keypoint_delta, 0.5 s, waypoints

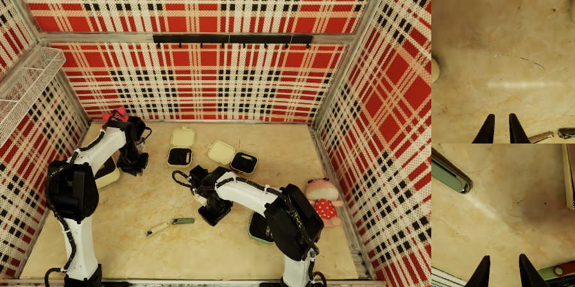R 5 824 344, -1 100 -4, 73 3 68, 32. L -295 793 516, -1 100 -1, 100 1 -3, 15. Camera 883, 1 76 64, 100 -1 0

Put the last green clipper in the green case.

R369507513547501492462498525 L500500500496500500505500500
